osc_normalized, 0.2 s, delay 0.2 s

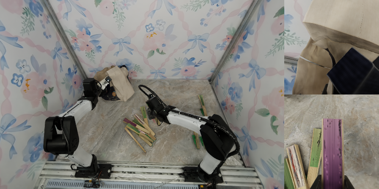R 352 -31 106, 59 21 -78, 36 -93 2, 27. L 500 328 214, 92 6 -39, -27 -62 -74, 6. Camera -94 2 850, 62 4 -78, 3 -100 -3

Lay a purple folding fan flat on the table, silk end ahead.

[0.053, -0.270, -0.073, 0.013, -0.035, -0.154, 0.79, 0.000, 0.000, 0.000, 0.000, 0.000, 0.000, 1.00]
